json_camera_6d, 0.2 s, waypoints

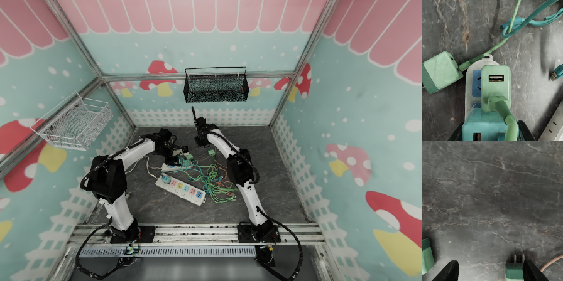R -57 14 897, -18 26 95, 90 -34 26, 57. L -199 129 821, 44 54 71, 14 74 -65, 40. Camera 795, 0 -63 -77
{"right": {"position": [-0.057, 0.014, 0.897], "rotation": [-0.386, -0.907, 0.170, 0.905, -0.335, 0.263], "gripper": 0.057}, "left": {"position": [-0.199, 0.129, 0.821], "rotation": [0.886, -0.388, -0.255, 0.138, 0.745, -0.653], "gripper": 0.040}}

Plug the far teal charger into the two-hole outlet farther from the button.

{"right": {"position": [-0.057, 0.014, 0.897], "rotation": [-0.386, -0.907, 0.170, 0.905, -0.335, 0.263], "gripper": 0.058}, "left": {"position": [-0.199, 0.129, 0.826], "rotation": [0.886, -0.386, -0.259, 0.139, 0.751, -0.645], "gripper": 0.000}}
